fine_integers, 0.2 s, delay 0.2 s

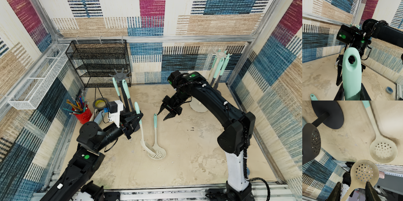R 327 -4 209, -21 57 -79, -53 -75 -40, 34. L 258 103 331, 59 -80 7, -78 -55 28, 20. Camera -47 57 795, 63 -1 -78, -3 -100 -1
32746,-353,20896,-24779,6375,4887,3371,25772,10288,33088,16216,-5485,15023,1956

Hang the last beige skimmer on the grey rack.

38047,226,11234,-29634,2158,427,3438,27320,15961,34360,21503,-3015,14568,0
